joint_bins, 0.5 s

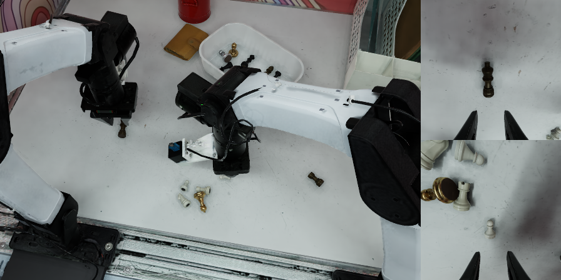R joints 59 117 87 -63 1 -43, 194 13 50, 1 -6 -100, 98 20 -1, 30. L joints -9 90 56 -56 0 -18, 254 264 66, 0 0 -100, 17 -99 0, 32. Camera -121 3 717, 48 8 -87, 17 -98 1

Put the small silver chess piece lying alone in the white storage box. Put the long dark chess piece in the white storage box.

128 126 126 130 128 128 84 128 128 128 128 128 128 95
